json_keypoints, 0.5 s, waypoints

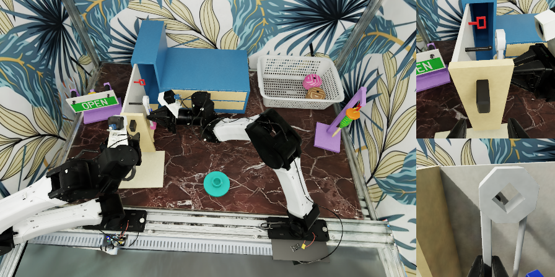R 309 207 183, -2 100 -1, 100 2 -1, 7. L 193 239 239, 94 -1 -35, -2 -100 -2, 37. Camera -173 6 848, 52 0 -86, 4 -100 2
{"right": {"points": [311.3, 86.6, 183.5, 295.2, 206.2, 183.0, 321.8, 206.8, 182.7]}, "left": {"points": [80.4, 240.0, 281.1, 192.0, 210.3, 238.1, 193.1, 267.0, 239.2]}}

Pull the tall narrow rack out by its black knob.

{"right": {"points": [311.3, 86.5, 183.5, 298.5, 206.3, 183.1, 318.5, 206.8, 182.9]}, "left": {"points": [75.4, 240.6, 284.1, 188.6, 213.3, 243.3, 187.8, 270.3, 242.7]}}
